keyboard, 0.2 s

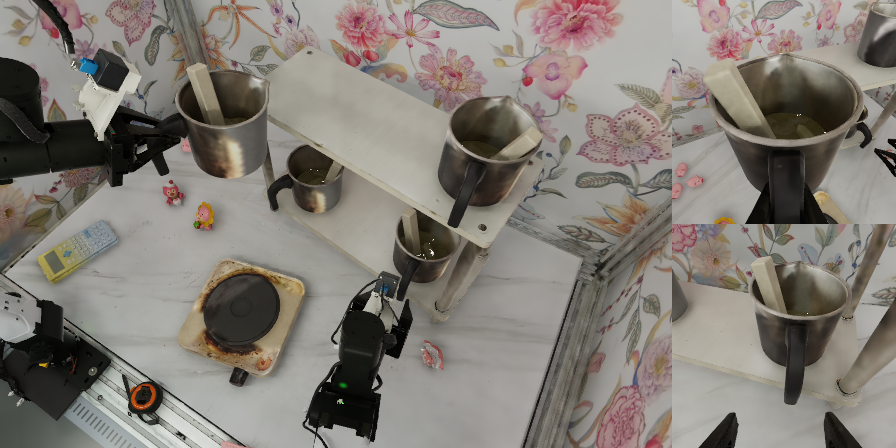R 92 708 304, 38 39 84, 92 -3 -40, 54. L -226 424 420, 75 40 53, 57 2 -82, 18. Camera 880, 0 84 55, 100 0 0

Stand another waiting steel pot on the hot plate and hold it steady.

R> d3 f3 w3 e1 L> d1 r4 w2 x18
